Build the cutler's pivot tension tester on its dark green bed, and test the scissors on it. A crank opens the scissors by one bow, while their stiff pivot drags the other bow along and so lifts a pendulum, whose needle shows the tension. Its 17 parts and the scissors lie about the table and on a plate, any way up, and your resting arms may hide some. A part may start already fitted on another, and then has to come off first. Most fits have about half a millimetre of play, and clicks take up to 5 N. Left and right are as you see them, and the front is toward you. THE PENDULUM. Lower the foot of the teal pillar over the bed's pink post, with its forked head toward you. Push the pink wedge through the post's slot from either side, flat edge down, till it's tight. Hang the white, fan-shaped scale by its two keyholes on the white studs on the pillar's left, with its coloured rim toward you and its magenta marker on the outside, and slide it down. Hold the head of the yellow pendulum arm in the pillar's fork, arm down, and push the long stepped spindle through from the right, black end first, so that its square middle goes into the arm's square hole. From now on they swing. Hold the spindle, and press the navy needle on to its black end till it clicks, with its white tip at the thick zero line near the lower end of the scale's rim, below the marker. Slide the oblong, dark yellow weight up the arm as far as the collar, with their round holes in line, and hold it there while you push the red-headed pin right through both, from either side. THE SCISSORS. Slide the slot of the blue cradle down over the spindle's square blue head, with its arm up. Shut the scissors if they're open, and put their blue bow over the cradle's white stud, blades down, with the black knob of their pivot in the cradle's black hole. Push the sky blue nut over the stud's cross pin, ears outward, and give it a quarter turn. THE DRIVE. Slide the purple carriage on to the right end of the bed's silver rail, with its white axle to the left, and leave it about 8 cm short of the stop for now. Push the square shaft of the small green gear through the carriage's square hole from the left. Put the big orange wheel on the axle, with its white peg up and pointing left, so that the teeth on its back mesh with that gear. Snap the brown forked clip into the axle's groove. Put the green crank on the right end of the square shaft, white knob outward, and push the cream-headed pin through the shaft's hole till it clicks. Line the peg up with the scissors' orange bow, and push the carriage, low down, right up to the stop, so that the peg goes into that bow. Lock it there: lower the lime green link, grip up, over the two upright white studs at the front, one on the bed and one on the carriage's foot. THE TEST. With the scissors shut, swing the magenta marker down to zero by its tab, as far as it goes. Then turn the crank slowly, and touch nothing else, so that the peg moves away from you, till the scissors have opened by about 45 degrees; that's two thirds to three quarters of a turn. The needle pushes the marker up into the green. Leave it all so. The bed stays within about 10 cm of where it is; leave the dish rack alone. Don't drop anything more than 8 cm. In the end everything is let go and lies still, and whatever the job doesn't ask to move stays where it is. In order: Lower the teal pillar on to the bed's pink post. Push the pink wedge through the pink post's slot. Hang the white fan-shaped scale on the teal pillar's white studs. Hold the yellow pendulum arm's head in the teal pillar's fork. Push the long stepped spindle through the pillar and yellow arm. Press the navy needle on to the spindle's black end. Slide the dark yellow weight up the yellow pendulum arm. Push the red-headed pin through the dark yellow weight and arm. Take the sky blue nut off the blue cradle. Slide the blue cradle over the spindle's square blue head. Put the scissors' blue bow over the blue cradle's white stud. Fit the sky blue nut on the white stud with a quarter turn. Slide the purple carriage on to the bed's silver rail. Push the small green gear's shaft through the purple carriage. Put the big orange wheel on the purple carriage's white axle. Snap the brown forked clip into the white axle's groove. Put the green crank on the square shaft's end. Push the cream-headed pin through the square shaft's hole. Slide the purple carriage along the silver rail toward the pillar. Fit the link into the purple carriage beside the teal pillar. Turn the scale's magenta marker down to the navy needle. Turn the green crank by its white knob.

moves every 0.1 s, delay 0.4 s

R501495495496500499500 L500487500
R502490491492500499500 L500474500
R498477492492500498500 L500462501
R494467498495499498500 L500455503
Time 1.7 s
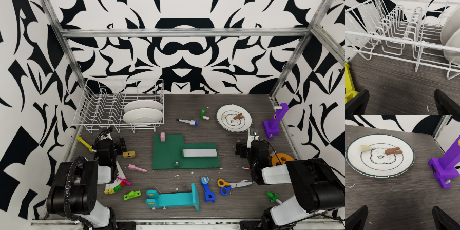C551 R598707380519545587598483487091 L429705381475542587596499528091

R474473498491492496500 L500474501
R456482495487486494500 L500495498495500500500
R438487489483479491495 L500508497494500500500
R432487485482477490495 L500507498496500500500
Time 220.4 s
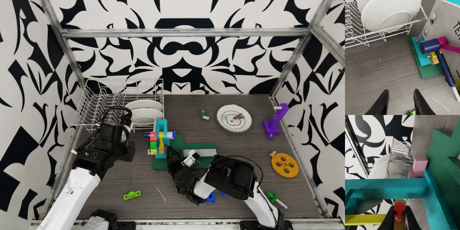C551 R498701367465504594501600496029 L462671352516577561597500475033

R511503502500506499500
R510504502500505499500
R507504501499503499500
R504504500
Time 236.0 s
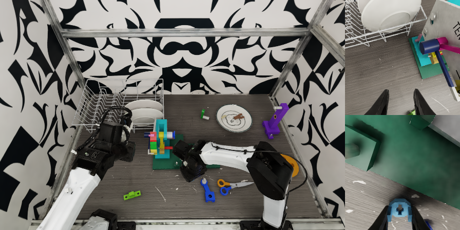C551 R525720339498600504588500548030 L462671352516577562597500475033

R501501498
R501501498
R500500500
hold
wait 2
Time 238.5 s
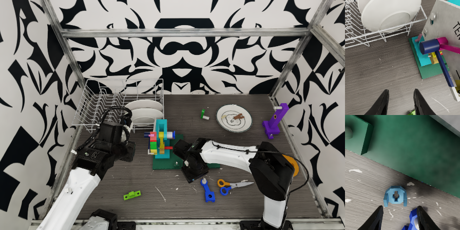C551 R529714337503600500588497547047 L462671352516577562597500475033

R524472482482513500500
R523483484484513500500
R523495485485512500500
R515498488490508500500
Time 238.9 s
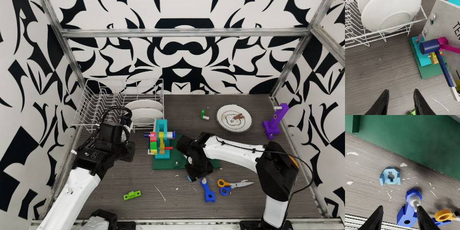C551 R533710334506599490591499541047 L462671352516577562597500475033

R510496490493505501500
R502492494497503502500
R502492495498502502500
R502492496498502502500
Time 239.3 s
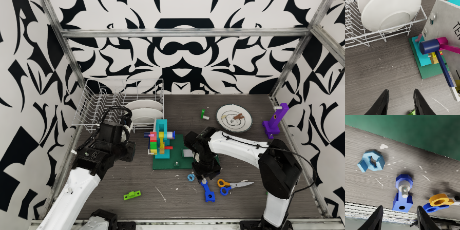C551 R541709330507596473596501529047 L462671352516577562597500475033

R502492496498502502500
R502492497
R502493498
R502495498
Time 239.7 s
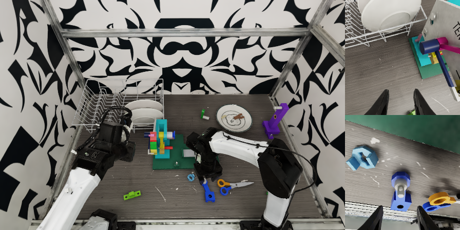C551 R541709330506596472596502528047 L462671352516577562597500475033

R501498499
hold
hold
hold
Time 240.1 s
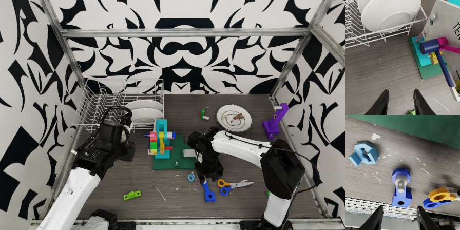C551 R541707329504595471596504526047 L462671352516577562597500475033

hold
R498508501502500501500
R495516502504500502500
R495521501504500502500
R493522501504500503500
R492522502504500503500
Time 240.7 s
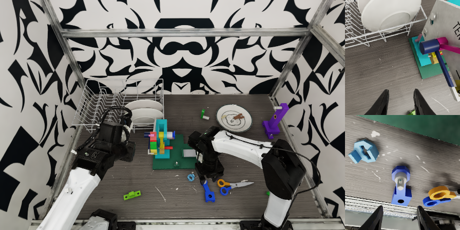C551 R542707329504595470596504526047 L462671352516577562597500475033

R492522500504499503500
R494523497502499502500
R496523494501498500500
R496517496
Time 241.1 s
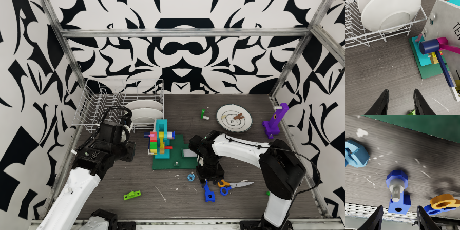C551 R543713327504595470597504525047 L462671352516577562597500475033

R494512499
R494510501
R495509500
R496509500
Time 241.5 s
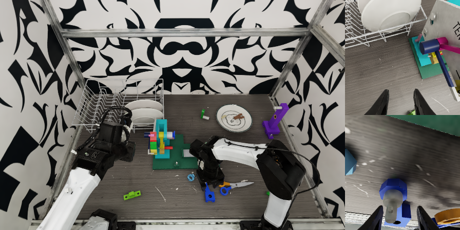C551 R544718325504596471597504525047 L462671352516577562597500475033

R496508499
R497507499
R498505500
R499502501
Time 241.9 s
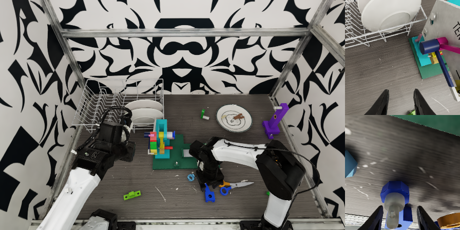C551 R543719326503596472597504525047 L462671352516577562597500475033

hold
hold
hold
R501500500500500500460
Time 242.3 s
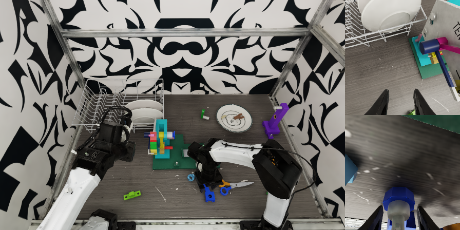C551 R542720325504596471596504526047 L462671352516577562597500475033

R500500500500500500460
R500500500500500500480
R500500500500500500491
R501500500500500500490
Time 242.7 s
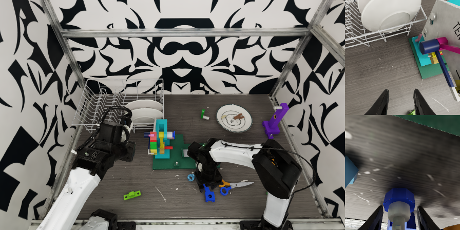C551 R542720325504596472596504526038 L462671352516577562597500475033

R501500500500500500490
hold
hold
hold
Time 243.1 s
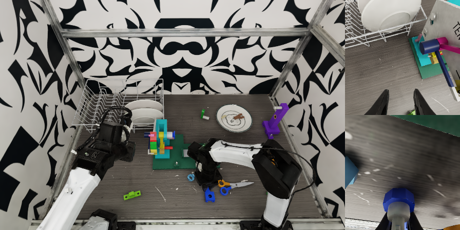C551 R542720325504596472596504526018 L462671352516577562597500475033

hold
R503487498499500499490
R505475496498499498490
R499465503502495502490
R490457512508491508490
R478447524519483520490
R471440530526476527490
R465431534532470533490
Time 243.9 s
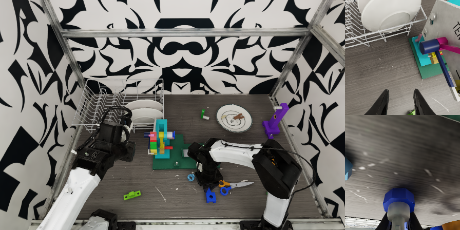C551 R543718324506595469596502526018 L462671352516577562597500475033

R460426537535468536490
R457420539537467537490
R455415540538467538490
R453410540539467541490
